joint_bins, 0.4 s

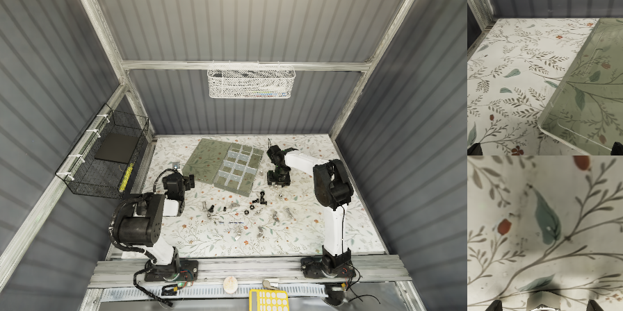R joints 21 123 89 -55 1 25, 374 -162 17, 0 -1 -100, -7 -100 1, 61. L joints -2 93 25 43 -13 0, 399 327 81, 89 19 -41, 16 -98 -9, 94. Camera -129 71 877, 63 -1 -77, -2 -100 0

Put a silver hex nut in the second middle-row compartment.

128 128 128 128 128 128 164 128 128 128 128 128 128 255
